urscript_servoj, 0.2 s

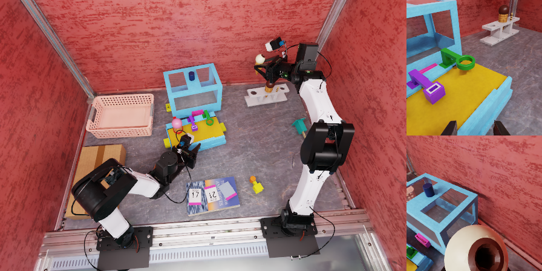R joints -7 114 107 -21 -48 -21, 552 -251 301, 69 65 -32, 69 -72 0, 29. L joints -43 99 26 61 -7 -1, 320 26 115, 79 -58 -20, -60 -80 -2, 29. Camera -119 4 887, 53 -1 -85, -6 -100 -2
servoj([-0.1296, 1.9938, 1.8648, -0.3653, -0.8425, -0.3594]) # right
rq_move(171) # right
servoj([-0.7550, 1.7287, 0.4522, 1.0716, -0.1234, -0.0138]) # left
rq_move(172) # left

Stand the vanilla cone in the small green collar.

servoj([0.0069, 1.8352, 1.6914, -0.3181, -0.8273, -0.3560]) # right
rq_move(186) # right
servoj([-0.7623, 1.7335, 0.4387, 1.1776, -0.1653, -0.0290]) # left
rq_move(169) # left
